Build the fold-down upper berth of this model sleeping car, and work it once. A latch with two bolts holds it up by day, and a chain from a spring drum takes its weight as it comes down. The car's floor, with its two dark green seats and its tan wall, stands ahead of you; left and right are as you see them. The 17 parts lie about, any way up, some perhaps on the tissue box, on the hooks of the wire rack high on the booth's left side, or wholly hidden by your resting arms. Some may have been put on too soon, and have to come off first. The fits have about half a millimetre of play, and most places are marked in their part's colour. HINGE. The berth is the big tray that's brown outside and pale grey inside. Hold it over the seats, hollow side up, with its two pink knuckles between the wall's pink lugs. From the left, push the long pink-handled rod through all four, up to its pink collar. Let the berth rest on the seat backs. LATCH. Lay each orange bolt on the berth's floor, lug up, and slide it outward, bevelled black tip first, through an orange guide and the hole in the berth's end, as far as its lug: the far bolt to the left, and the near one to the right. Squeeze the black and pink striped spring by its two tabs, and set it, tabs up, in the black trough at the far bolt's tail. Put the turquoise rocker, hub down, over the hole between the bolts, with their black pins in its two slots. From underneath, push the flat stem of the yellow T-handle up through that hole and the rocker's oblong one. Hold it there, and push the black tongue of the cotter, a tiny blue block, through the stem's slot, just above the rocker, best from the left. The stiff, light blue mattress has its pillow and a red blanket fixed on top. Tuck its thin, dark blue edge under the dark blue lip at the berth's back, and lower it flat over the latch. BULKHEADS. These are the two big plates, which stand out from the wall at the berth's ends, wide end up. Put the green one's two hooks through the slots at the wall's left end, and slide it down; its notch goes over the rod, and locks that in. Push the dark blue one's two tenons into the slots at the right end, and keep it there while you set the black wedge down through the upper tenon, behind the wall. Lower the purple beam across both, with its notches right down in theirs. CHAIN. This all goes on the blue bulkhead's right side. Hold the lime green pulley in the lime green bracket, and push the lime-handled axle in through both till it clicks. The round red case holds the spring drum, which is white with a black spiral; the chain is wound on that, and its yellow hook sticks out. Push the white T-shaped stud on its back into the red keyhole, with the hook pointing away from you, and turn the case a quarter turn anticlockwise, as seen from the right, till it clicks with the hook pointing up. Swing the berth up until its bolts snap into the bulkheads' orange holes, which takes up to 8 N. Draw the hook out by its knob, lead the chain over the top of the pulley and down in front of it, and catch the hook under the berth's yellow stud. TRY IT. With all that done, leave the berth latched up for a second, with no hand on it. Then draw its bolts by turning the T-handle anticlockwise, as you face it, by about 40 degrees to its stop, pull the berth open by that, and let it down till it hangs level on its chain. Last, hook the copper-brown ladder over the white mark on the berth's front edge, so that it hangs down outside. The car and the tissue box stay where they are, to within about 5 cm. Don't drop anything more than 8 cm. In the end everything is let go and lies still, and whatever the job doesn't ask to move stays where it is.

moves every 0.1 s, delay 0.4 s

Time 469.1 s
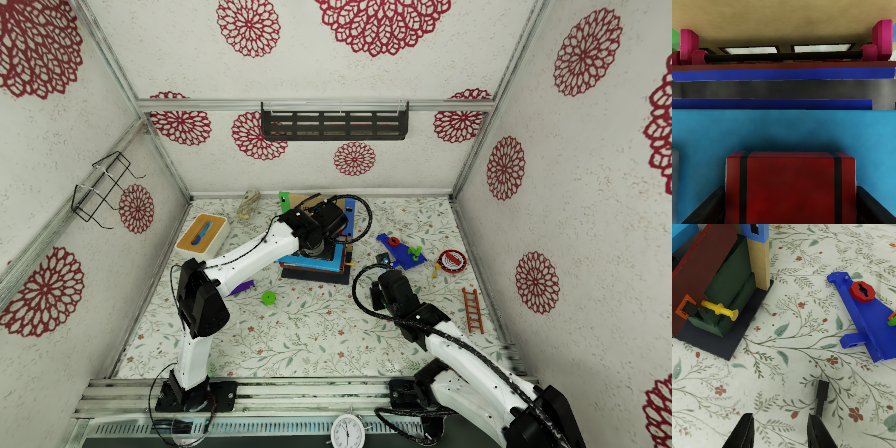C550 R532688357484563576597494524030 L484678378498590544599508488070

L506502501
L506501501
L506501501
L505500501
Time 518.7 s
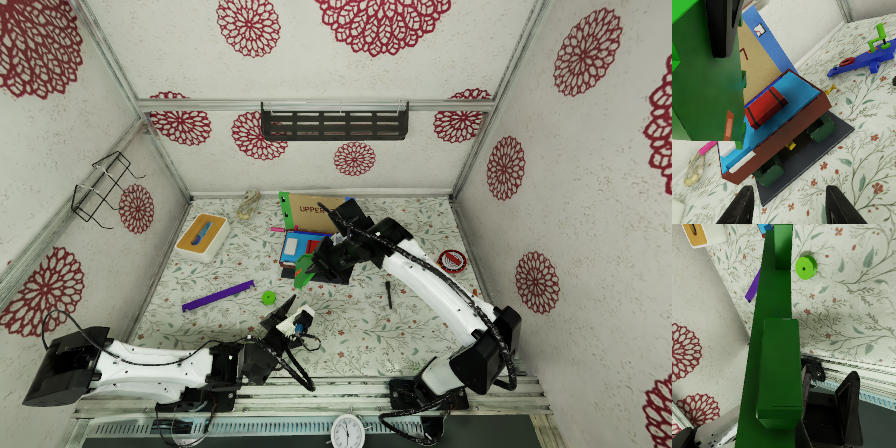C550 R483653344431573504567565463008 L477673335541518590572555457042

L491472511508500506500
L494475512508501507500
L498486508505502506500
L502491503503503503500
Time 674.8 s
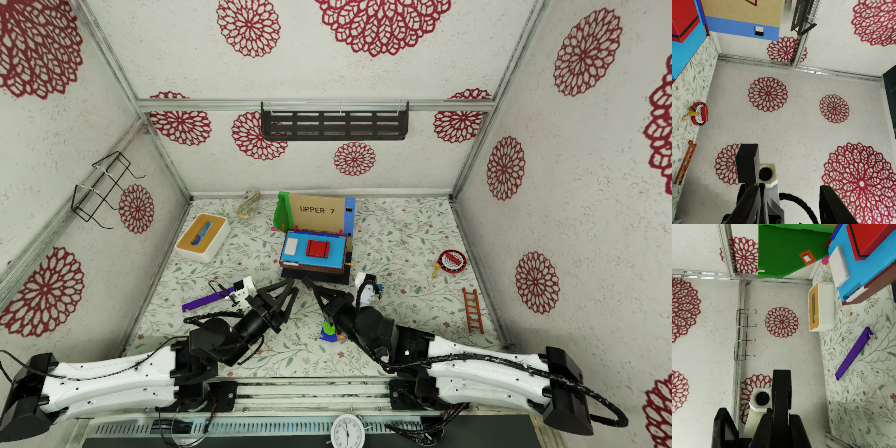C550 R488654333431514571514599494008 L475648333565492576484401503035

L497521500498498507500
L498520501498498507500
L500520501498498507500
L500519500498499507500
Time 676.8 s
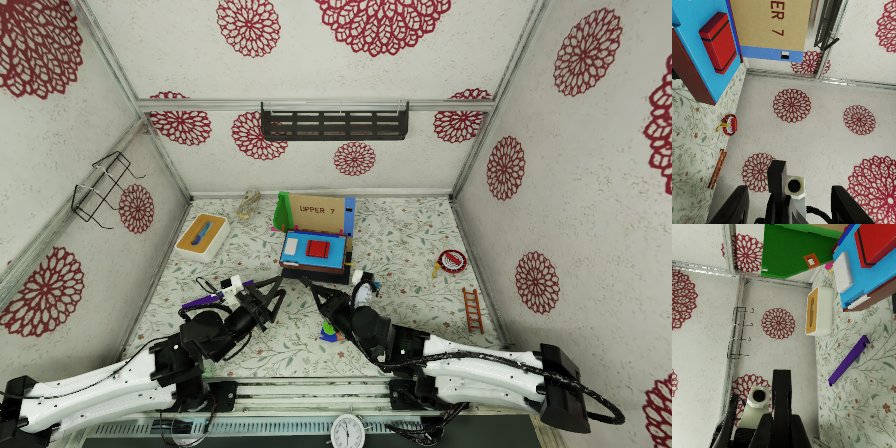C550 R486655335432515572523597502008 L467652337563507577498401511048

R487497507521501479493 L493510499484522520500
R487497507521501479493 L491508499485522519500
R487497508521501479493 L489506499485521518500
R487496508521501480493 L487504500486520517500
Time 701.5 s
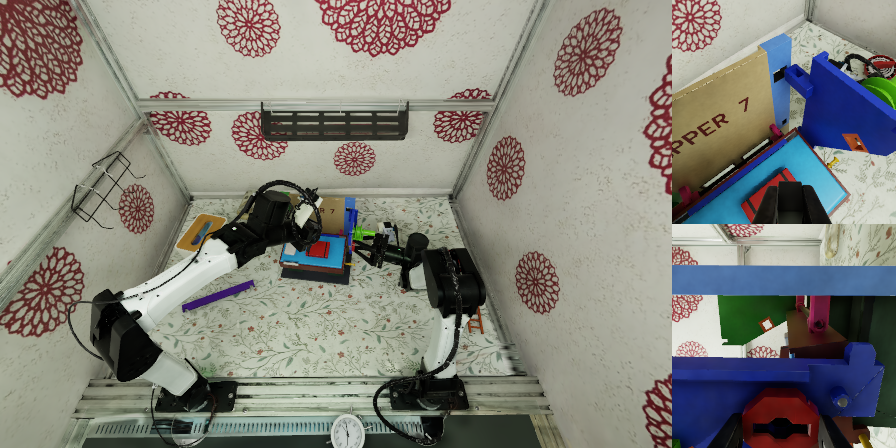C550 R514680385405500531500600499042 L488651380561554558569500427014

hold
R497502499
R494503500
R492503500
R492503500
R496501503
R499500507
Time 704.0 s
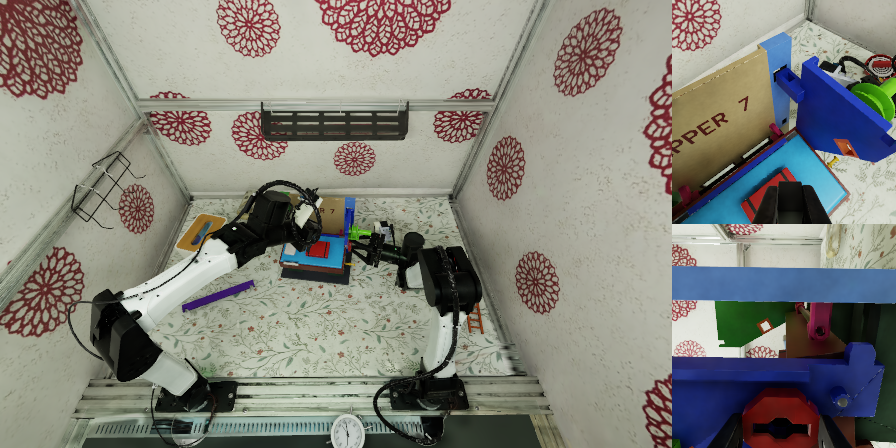C550 R511681387405500530500600500042 L488651380561554558569500427014

R502501503
R502501503
R502500504
R503500504
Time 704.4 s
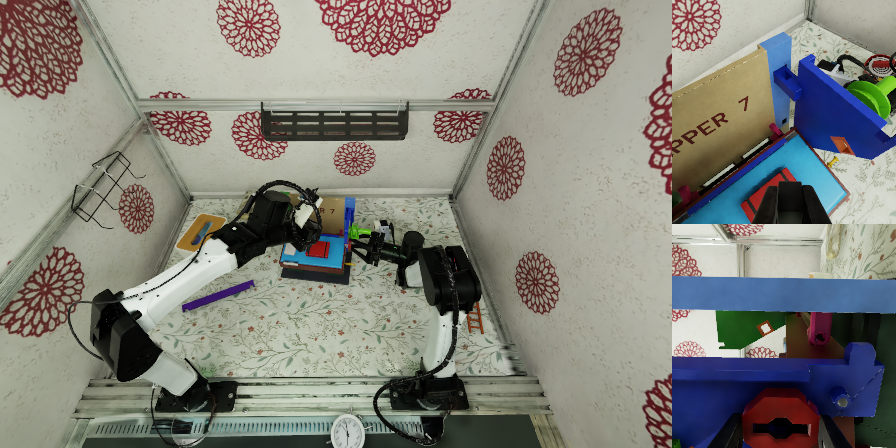C550 R511681388405500530500600501042 L488651380561554558569500427014

R503499505
R502499506
R502500506
R501500507497500501490
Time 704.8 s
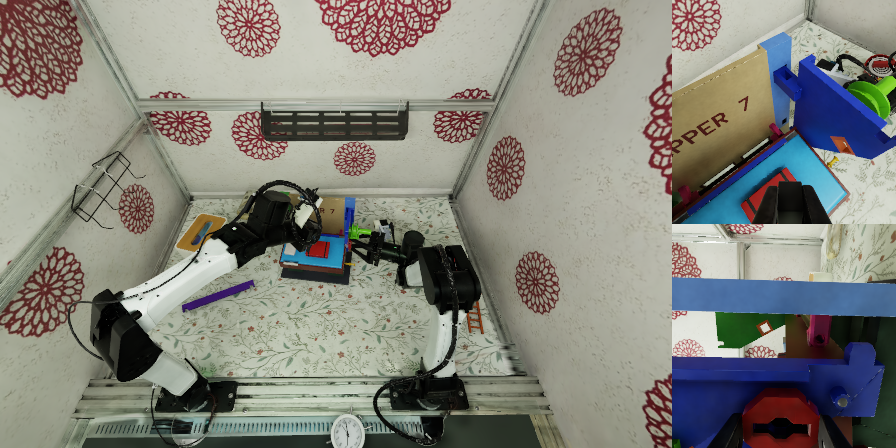C550 R511681388404500529501600501042 L488651380561554558569500427014

R501501507497501501490
R500501508497501501490
R499500508496501501490
R499500509496502501490
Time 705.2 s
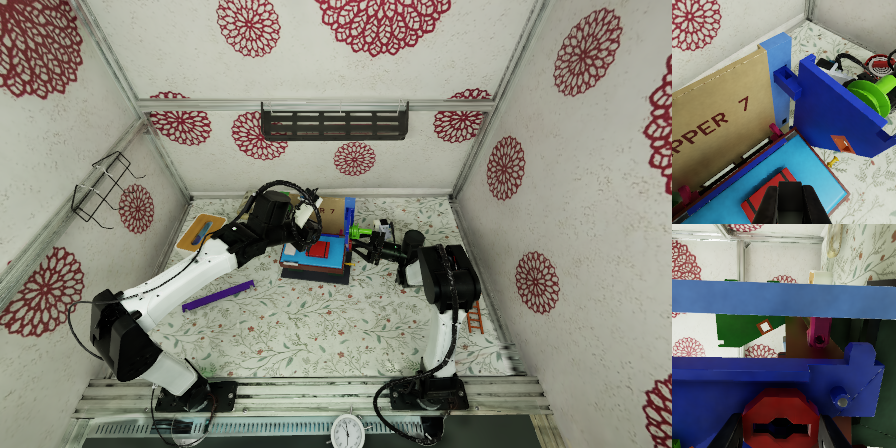C550 R511681388404500528501600502042 L488651380561554558569500427014

R499499509496502501490
R499498509496502501490
R499498510496502501490
R500498510495502501490
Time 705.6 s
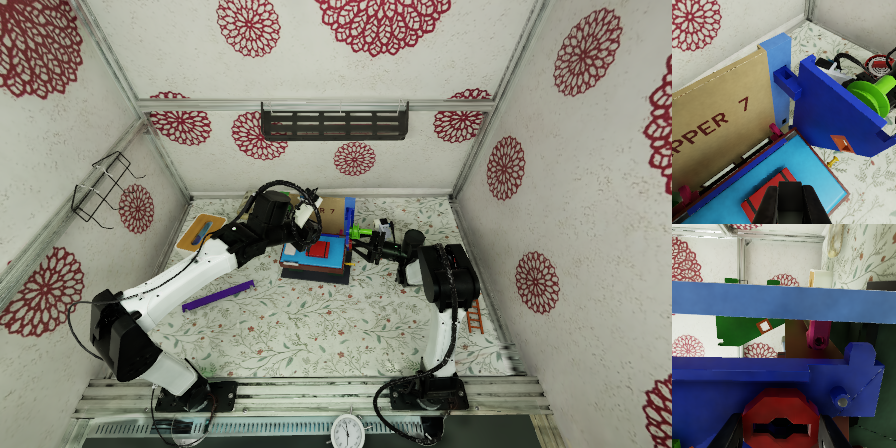C550 R512681388404500527501600503042 L487651380561554558569500427014

R501499509495502501490
R500499509496502501490
R500500505497501501490
R500501502497500501490
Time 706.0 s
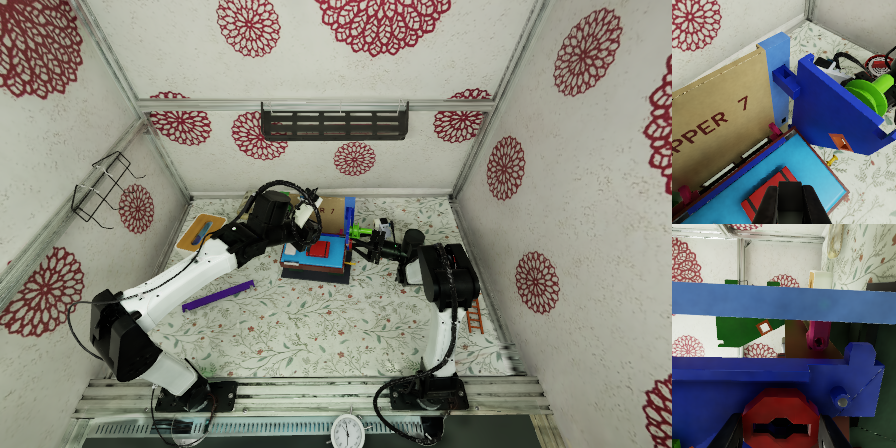C550 R512681389404500527501600503042 L487651380561554558569500427014

hold
hold
hold
hold
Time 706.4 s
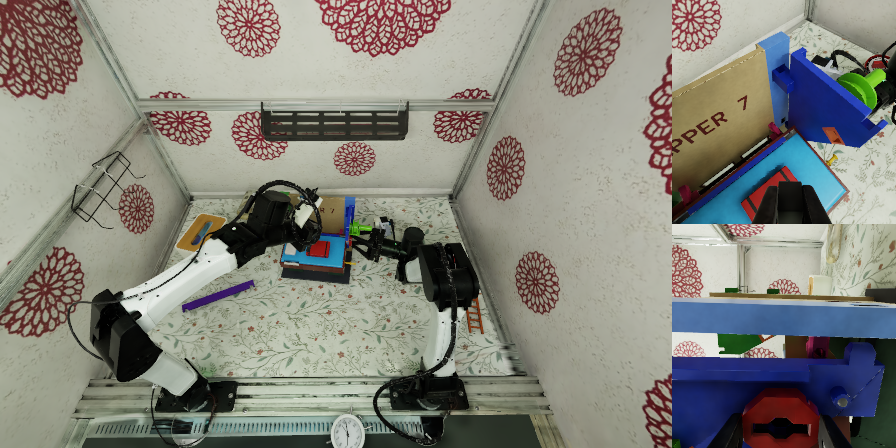C550 R512681391404500529500600501042 L487651380561554558569500427014

hold
hold
hold
R500501502
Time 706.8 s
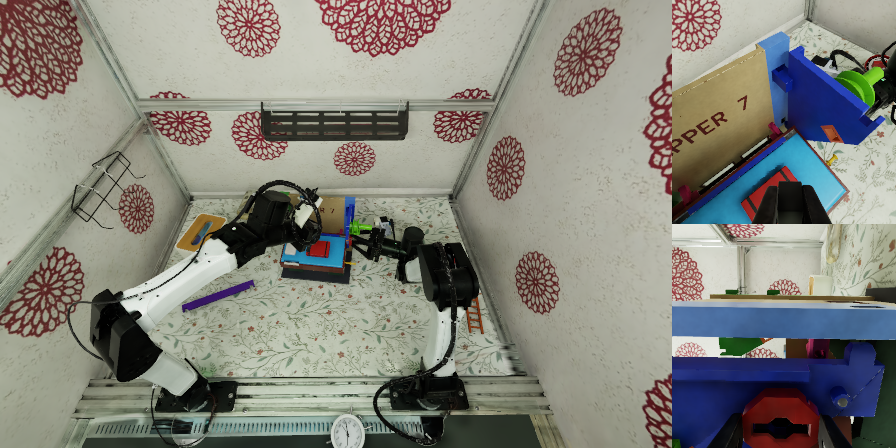C550 R512681391404500529500600500042 L487651380561554558569500427014

R501500504
R501500505
R501500505
R501500504
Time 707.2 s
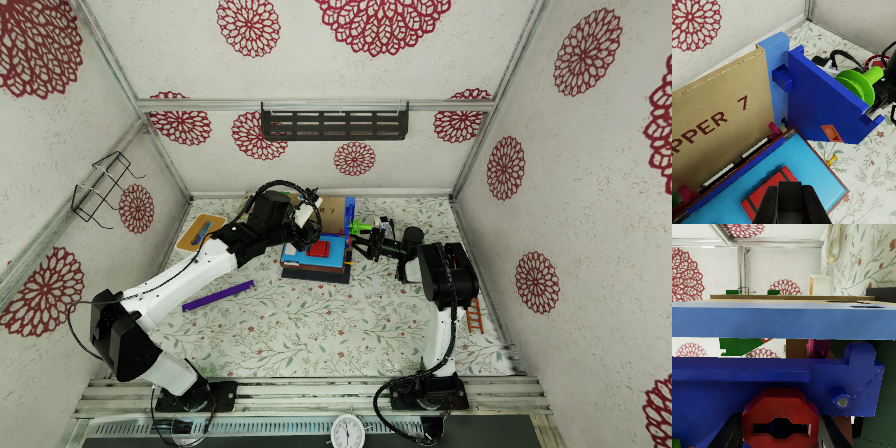C550 R512681391404500529500600500042 L487651380561554558569500427014

R501500505
R502500505
R502500505500500499490
R502500505
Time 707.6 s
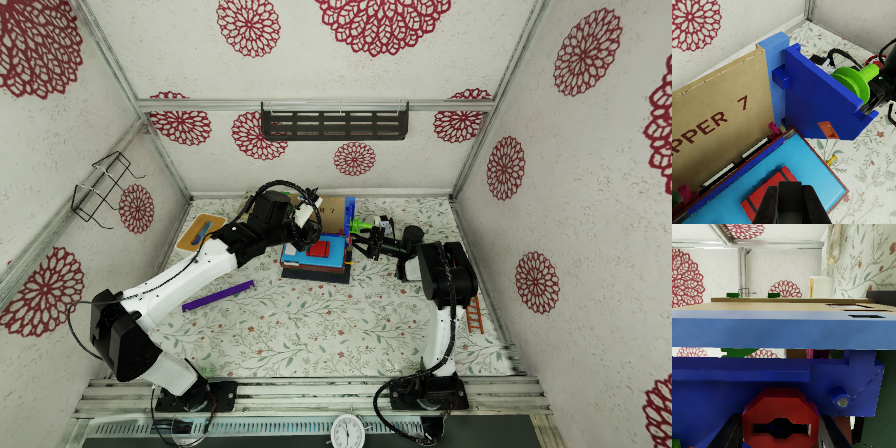C550 R512681393404500529499600500042 L487651380561554558569500427014

R501500506
R501501507
R501501508501502500490
R500501508
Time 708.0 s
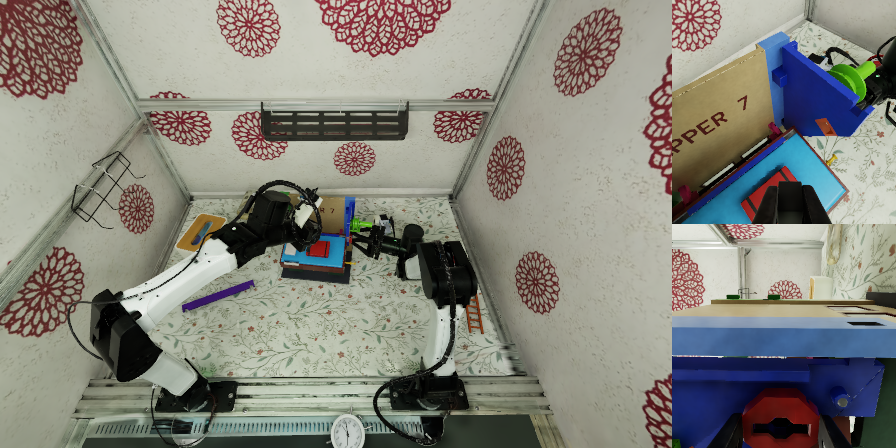C550 R512681394404500528499600499042 L487651380561554558569500427014

R500501508
R500500508501503500490
R501500508500503499490
R502500511500505499490
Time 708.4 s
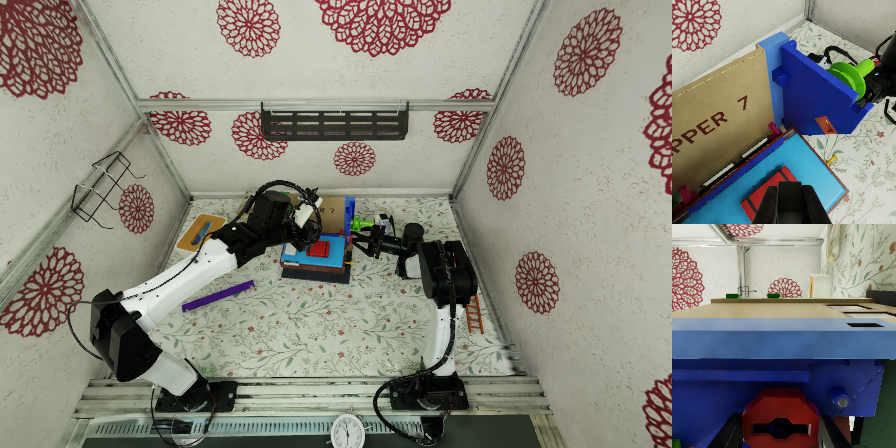C550 R512681394404500527499600499042 L487651380561554558569500427014

R503500513501507499490
R502500511501505499490
R500501508500503499490
R500501508500504499490
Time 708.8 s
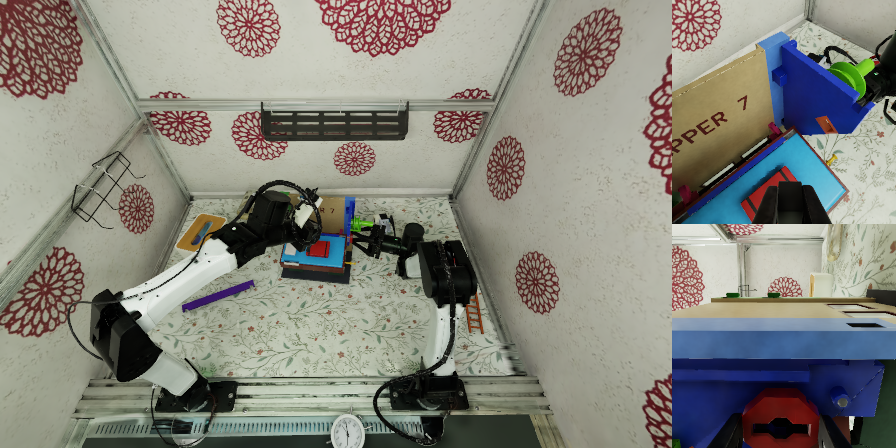C550 R512681394403500526499600499042 L487651380561554558569500427014

R500501508501504499490
R500501508501504499490
R500500508501504499490
R500501508501504499490
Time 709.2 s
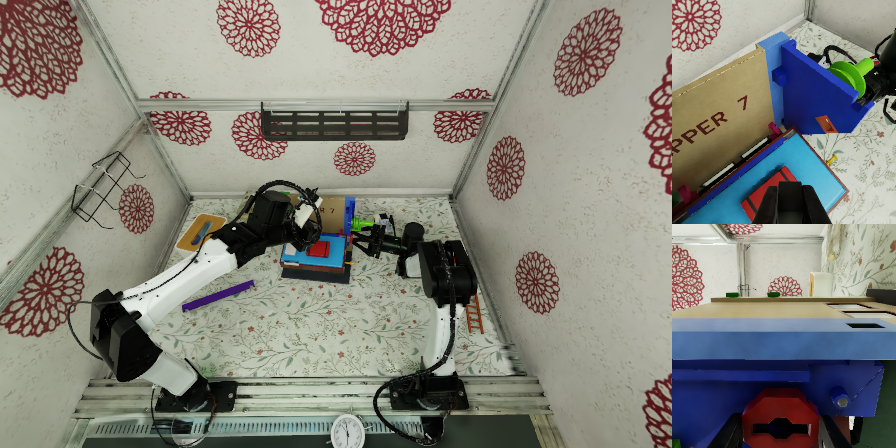C550 R512681394403500526499600498042 L487651380561554558569500427014

R500501508501504499490
R500501508501504499490
R500501508501504499490
R502499508502507500490
R504497508504509500490
R504497509504509500490
R504497509504509500490
R505497510504508500490
R506497511503507500490
R506497512503506500490
R507497513503506500490
R506497514503506500490
R506497514503506500490
R505496515503508500490
R505496516503509500490
R505496517503511500490
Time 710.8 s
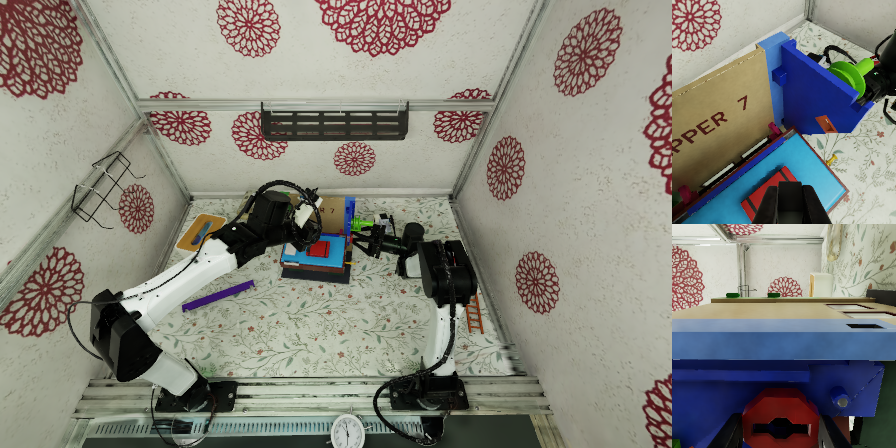C550 R512681394403500526499600499042 L487651380561554558569500427014

R506496518503512500490
R506496519503513500490
R507496519503513500490
R508496520503512500490
R509496521503511500490
R507497518503510500490
R504497515503508500490
R502498512503507500490
R502498511503506500490
R503498511503506500490
R503498512503506500490
R503498512503506500490
R503498512503506500490
R503498512503506500490
R503498512503506500490
R503498512503506500490
R503498512503506500490
R504498512503507499490
R506497512503507499490
R506497512503507498490
R507497512503507498490
R506496512503507499490
R505496512503507500490
R505495511502507501490
R505495510503506502490
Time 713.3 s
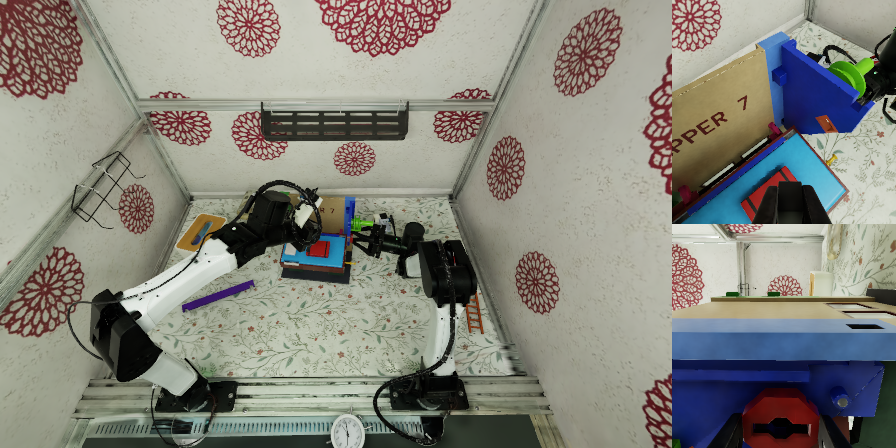C550 R512681394403500525500600499042 L487651380561554558569500427014

R505495509503505502490
R506494509503505502490
R507494509503506502490
R507493509503506501490
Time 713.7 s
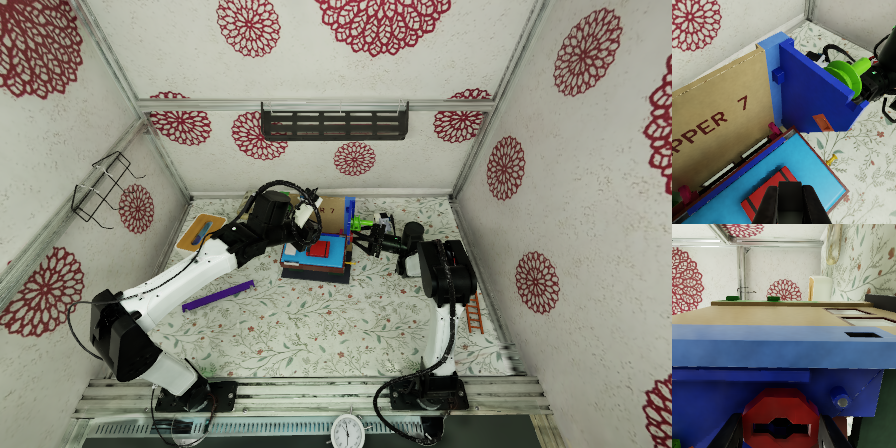C550 R512681395404500527500600500042 L487651380561554558569500427014

R508493509503506500490
R509493509503506499490
R509493509503506499490
R509493509503506499490
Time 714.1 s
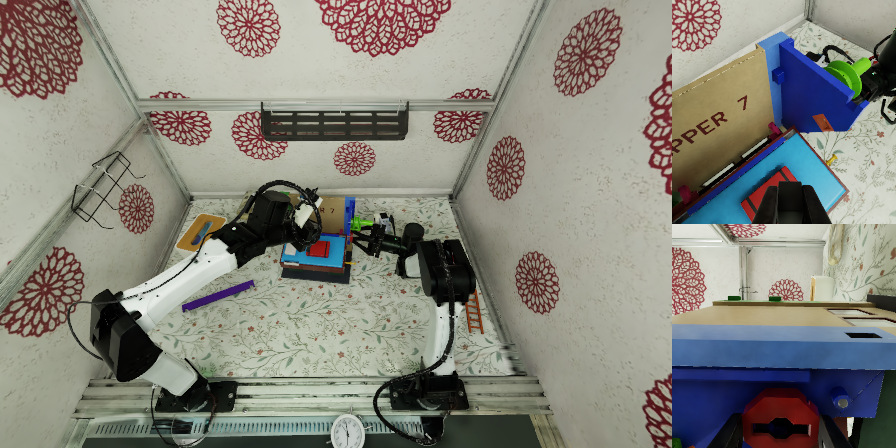C550 R512681395404499527499600500042 L487651380561554558569500427014

R509493508502505500490
R509493508502505500490
R508492508502505500490
R508493508502505500490
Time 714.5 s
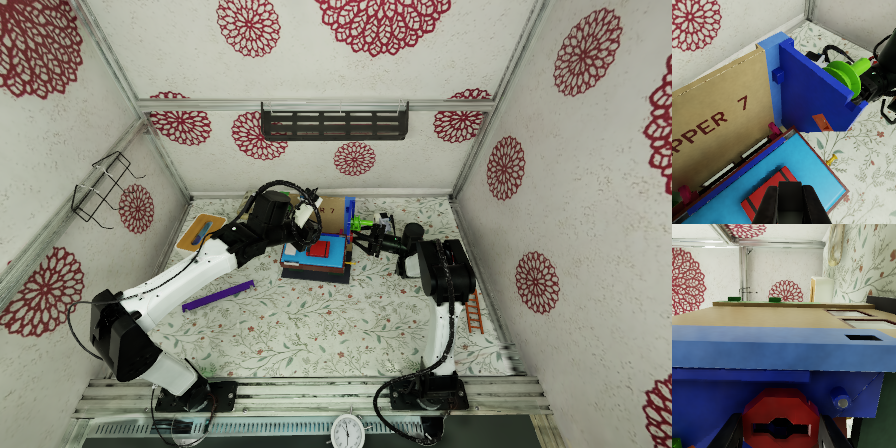C550 R513681395404499527499600501042 L487651380561554558569500427014

R508493507502505500490
R508493507502505500490
R507493507502505500490
R507493507502505500490
R505494504502503500490
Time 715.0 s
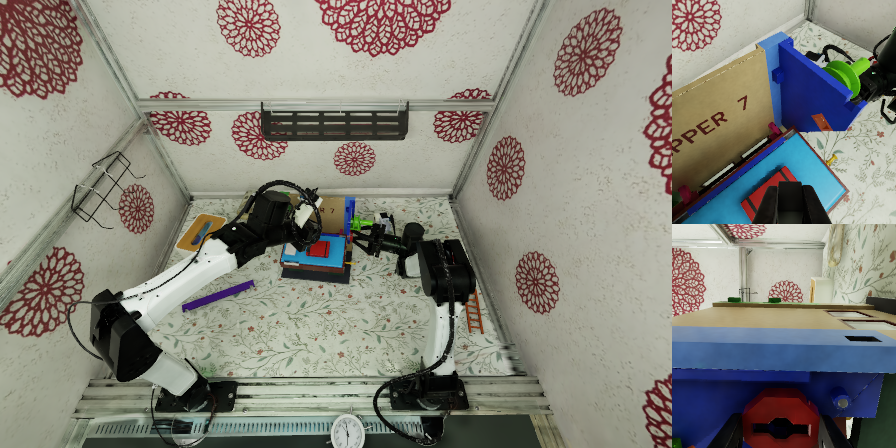C550 R513681395404499527499600500042 L487651380561554558569500427014

R503494502502502500490
R502494500502500500490
R500494498502499500490
R500494498
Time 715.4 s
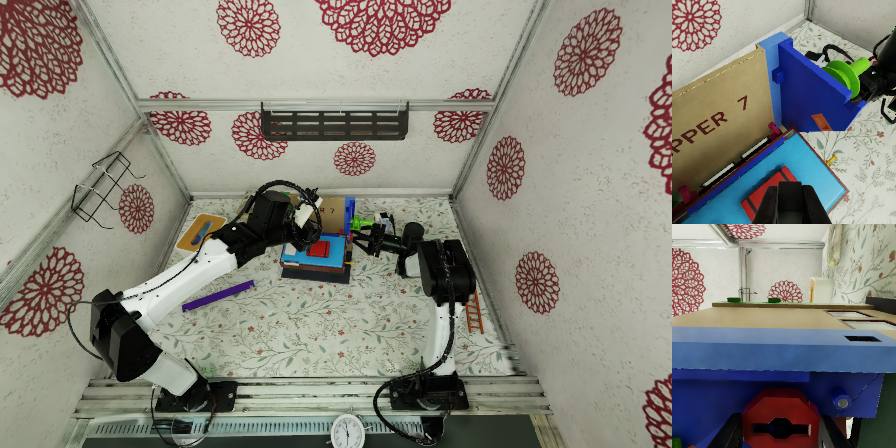C550 R513681395404499527499600500042 L487651380561554558569500427014

R500494498
R500494498
R500494498
R500495498
R500495498
R500495498
R500495498
R500495498 L506483506505495497490
R500495498 L512466512510489494490
R500495498 L518453517515485491490
R501495498 L520444524519482488490
R500495498 L518451529520479488490
R500495498 L516460531519478488490
R500495498 L516465531518477489490
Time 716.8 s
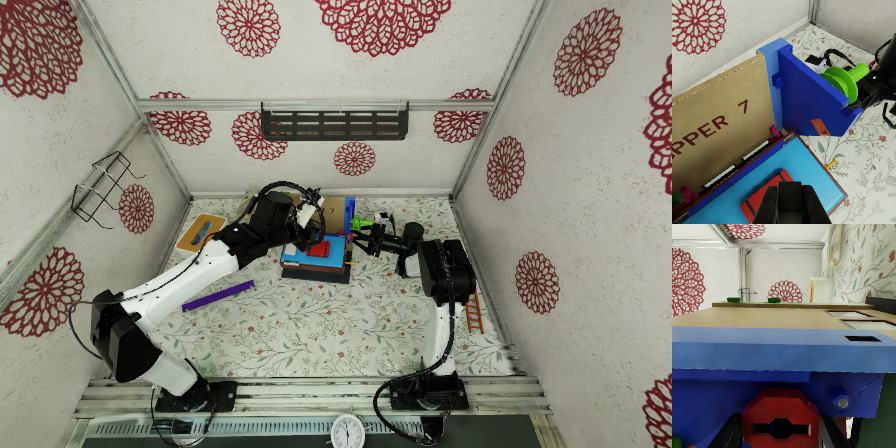C550 R513681395404499527499600500042 L490648379559551562571502430013

R500495498 L515464530519477488490
R500495498 L514463529520477487490
R500495498 L513464528521477486490
R500495498 L513468527521477486490
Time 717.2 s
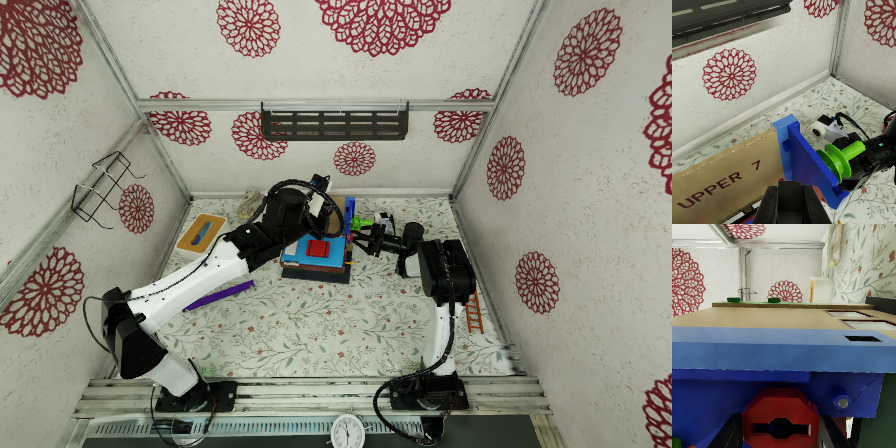C550 R513681395404499527499600500042 L497634384553533578582507443014

R500495498 L513471526521477486490
R500495498 L512477525520478487490
R500495498 L511482524520478488490
R500495498 L506486527516483491490
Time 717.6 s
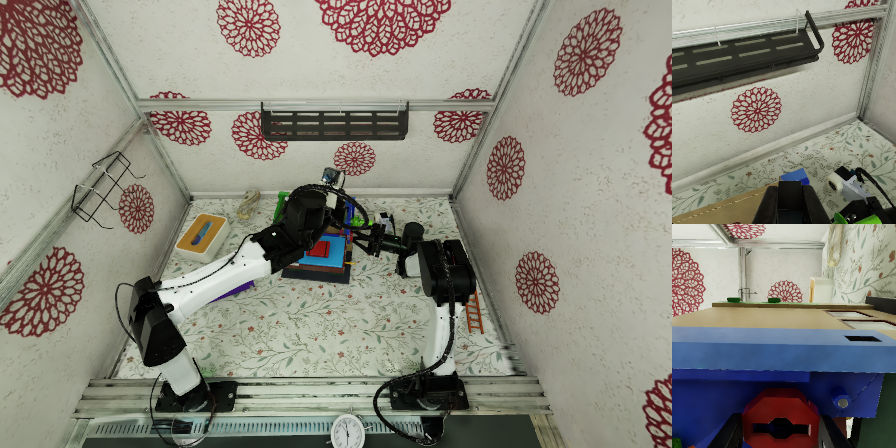C550 R513681395404499527499600500042 L503627391539513591592507460014

R500495498 L503489530511488493490
R500495498 L499490532507493496490
R500495498 L499491534504496497490
R500496498 L497503533500497500490
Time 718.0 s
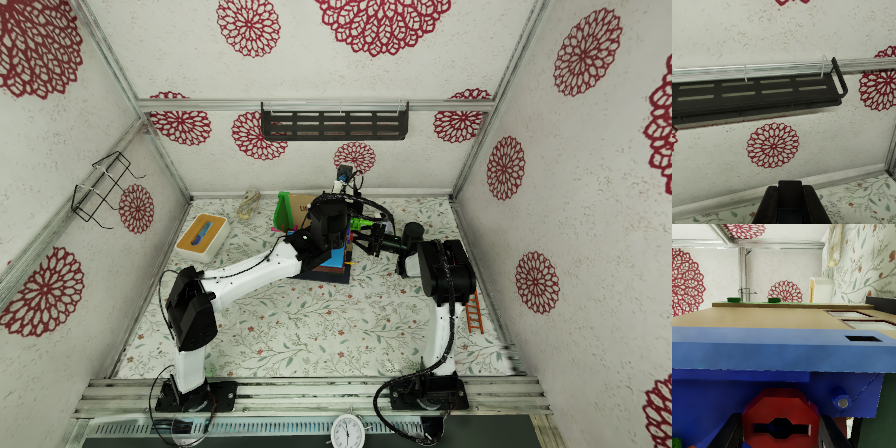C550 R513681395404499527499600500042 L510623399521493598598502479014

R500496498 L500517530497498502490
R500496498 L505531521492500504490
R500496498 L508537516489501505490
R500496498 L506537512486502505490
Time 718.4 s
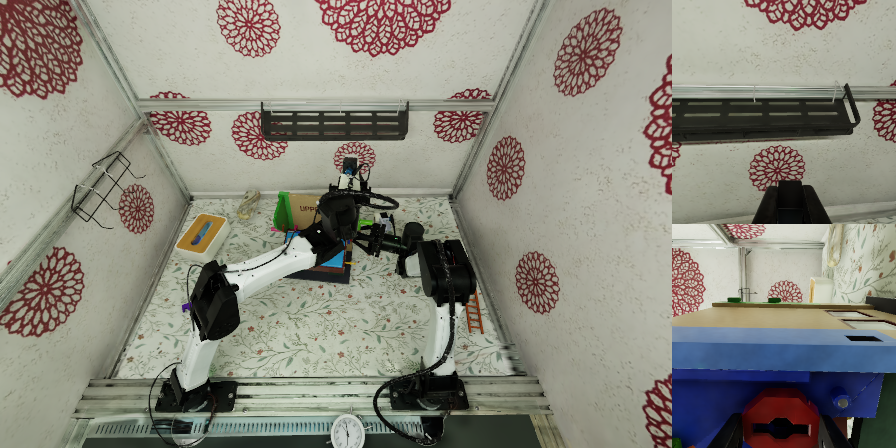C550 R513681395404499527499600500042 L511618406513483598599497486014

R500496498 L504533510486502504490
R500496498 L503529509487501503490
R500496498 L502526507489501502490
R500496498 L502524506490501502490
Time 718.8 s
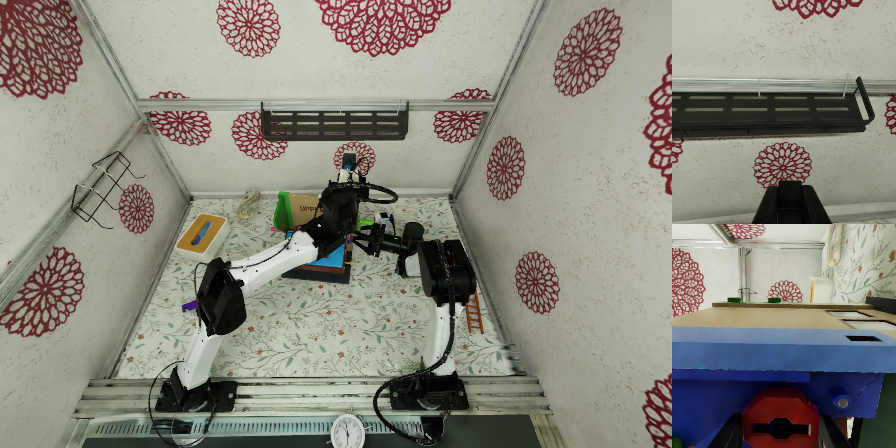C550 R513681395404499527499600500042 L511622410511489599599498488014

R500496498 L502525506491501502490
R500496498 L502522504493501502490
R500496499 L502519503494501501490
R500496498 L502517503495501501490
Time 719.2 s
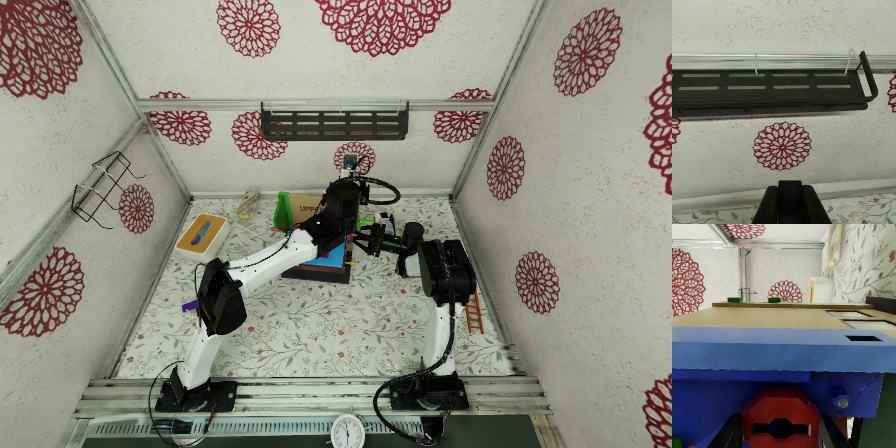C550 R513681395404499527499600500042 L511627410512499599599499488014

R500496499 L502515503495501501490
R500496499 L502512503496501501490
R500496498 L502512503497501501490
R500496499 L502511503497501502490
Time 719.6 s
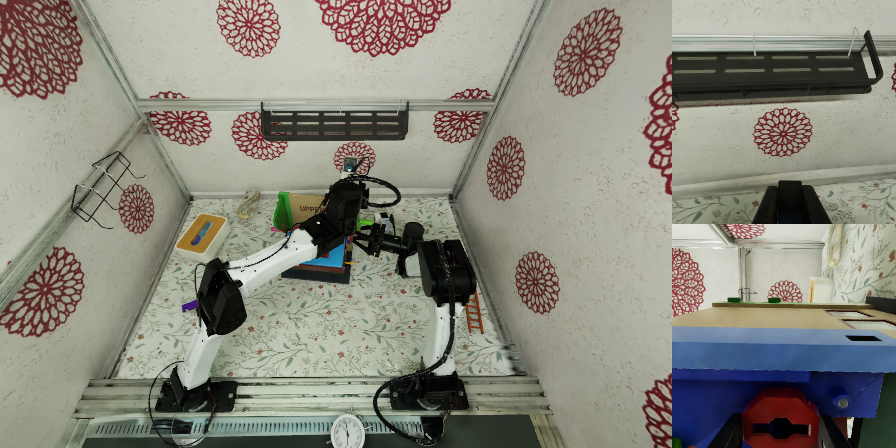C550 R513681395404499527499600500042 L511631410512505599599499488014

R500496499 L502511503497501502490
R500496499 L502511503497501502490
R500496499 L502510502498501502490
R500497499 L502508502
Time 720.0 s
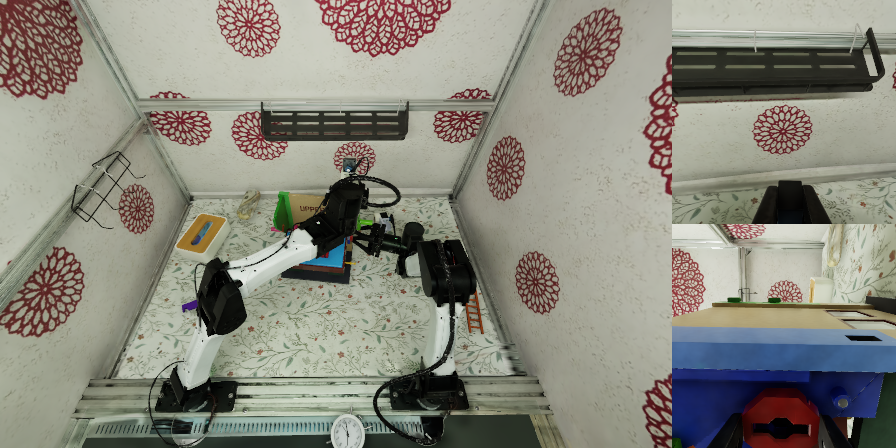C550 R513681395404499527499600500042 L511632410512506599599498488014

R500497499 L502506502
R500497499 L502505502
R500497499 L502504501
R500497499
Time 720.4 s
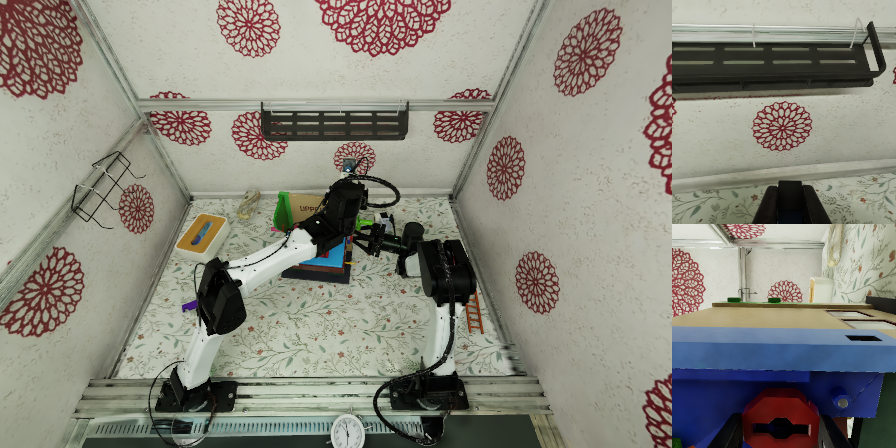C550 R513681395404499527499600500042 L511633411513507599599498487014

R500497499 L500495500
R500497499 L499493500
R500497499 L499493500
R500497499 L499494500
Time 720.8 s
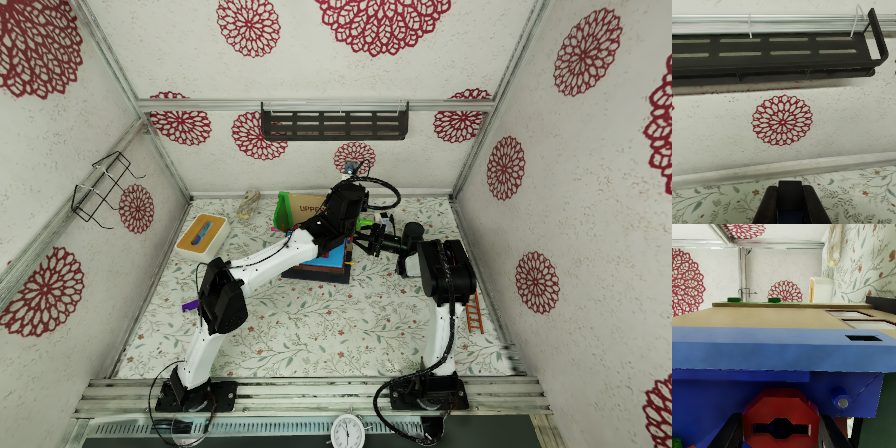C550 R513681395404499527499600500042 L511636411513510599599500487014

R500497499 L499494500
R500497499 L499494500
R500497499 L499495500
R500497499 L499496500
R500497499 L499497499
R500497499 L500498499
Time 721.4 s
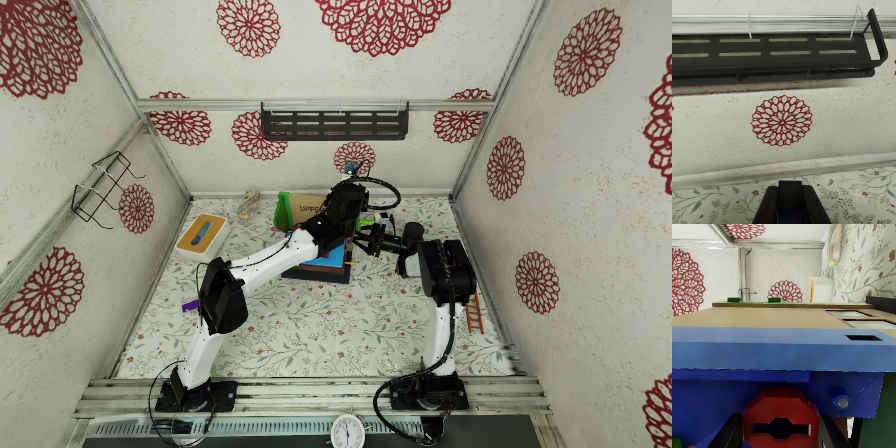C550 R513681395404499527499600500042 L511636411513509599599500487014

R500497499 L499498499
R500497499
R500497499
R499503499499499500490
